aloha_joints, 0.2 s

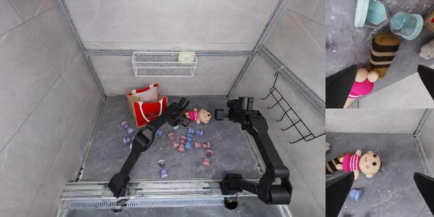R joints -1 71 73 -45 1 0, 353 -314 271, 74 -3 -67, -2 -100 1, 86. L joints -41 137 125 -48 -10 -174, 457 -61 90, 47 -20 -86, 66 72 19, 86. Camera -122 81 885, 63 -2 -77, -1 -100 2
[-0.721, 2.395, 2.179, -0.840, -0.166, -3.032, 1.00, -0.014, 1.233, 1.277, -0.782, 0.018, -0.006, 1.00]

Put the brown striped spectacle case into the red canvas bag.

[-0.712, 2.453, 2.174, -0.780, -0.149, -3.022, 1.00, -0.014, 1.233, 1.277, -0.782, 0.018, -0.006, 1.00]
